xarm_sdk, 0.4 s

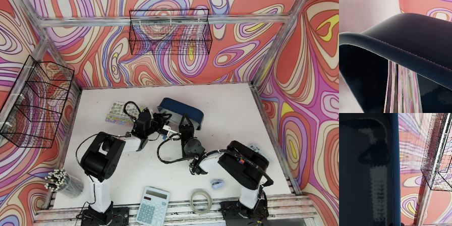R 380 -65 198, 99 0 12, -12 9 99, 6. L 438 5 108, 61 -74 -28, 29 -12 95, 18. Camera -84 30 937, 55 -3 -83, -5 -100 0
right.set_servo_cartesian([379.5, -65.0, 197.6, 82.8, 4.9, 89.4])
right.set_gripper_position(56)
left.set_servo_cartesian([437.9, 5.2, 108.5, 106.2, 7.9, 42.0])
left.set_gripper_position(171)

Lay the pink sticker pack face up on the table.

right.set_gripper_position(0)
left.set_servo_cartesian([431.4, 9.8, 102.4, 106.3, 7.2, 42.1])
left.set_gripper_position(0)
